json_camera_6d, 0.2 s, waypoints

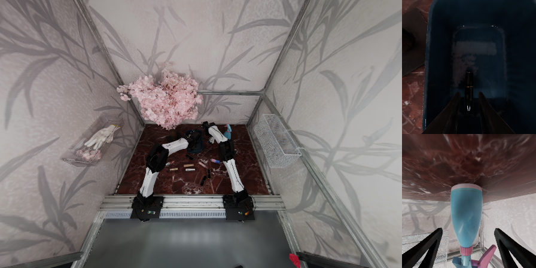R 193 13 1033, 74 13 66, -39 -71 58, 92. L -84 104 1011, -5 16 99, 100 -3 6, 31. Camera 899, 2 -64 -77
{"right": {"position": [0.193, 0.013, 1.033], "rotation": [-0.546, 0.688, 0.479, -0.386, -0.714, 0.584], "gripper": 0.092}, "left": {"position": [-0.084, 0.104, 1.011], "rotation": [-0.039, -0.987, 0.156, 0.998, -0.031, 0.057], "gripper": 0.031}}

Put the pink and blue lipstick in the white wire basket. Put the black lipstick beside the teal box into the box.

{"right": {"position": [0.185, 0.026, 1.020], "rotation": [-0.625, 0.617, 0.479, -0.320, -0.761, 0.564], "gripper": 0.092}, "left": {"position": [-0.080, 0.095, 0.975], "rotation": [-0.127, -0.972, 0.199, 0.989, -0.108, 0.106], "gripper": 0.032}}
